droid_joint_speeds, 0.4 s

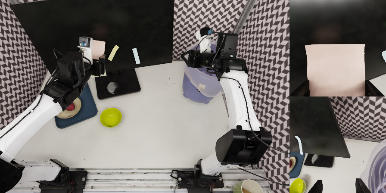R joints -4 89 94 -40 -34 1, 436 -237 341, 71 51 -49, 39 -86 -33, 45. L joints -28 77 71 -7 -20 1, 414 152 361, 97 -13 -22, -15 -99 -8, 74. Camera -114 -46 861, 55 -1 -84, 0 -100 1

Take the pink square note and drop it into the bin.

[0.21, -0.15, -0.27, 0.31, -0.14, 0.25, 0.51, -0.11, -0.27, -0.37, 0.12, 0.12, -0.03, 0.31]
